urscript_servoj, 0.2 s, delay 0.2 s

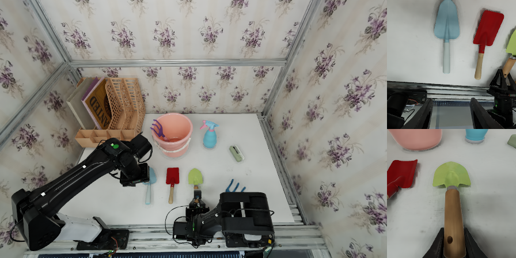R joints 87 101 31 -15 58 84, 155 -87 16, 86 0 -52, 0 -100 0, 23. L joints -38 80 74 -80 4 -48, 179 146 179, 1 -9 -100, 17 -98 9, 52. Camera -128 -61 875, 65 -2 -76, -2 -100 1
servoj([1.5129, 1.7638, 0.5343, -0.2539, 1.0081, 1.4695]) # right
rq_move(190) # right
servoj([-0.6668, 1.4021, 1.2869, -1.3945, 0.0763, -0.8410]) # left
rq_move(108) # left

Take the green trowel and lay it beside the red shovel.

servoj([1.5128, 1.7664, 0.5343, -0.2535, 1.0068, 1.4695]) # right
rq_move(107) # right
rq_move(105) # left
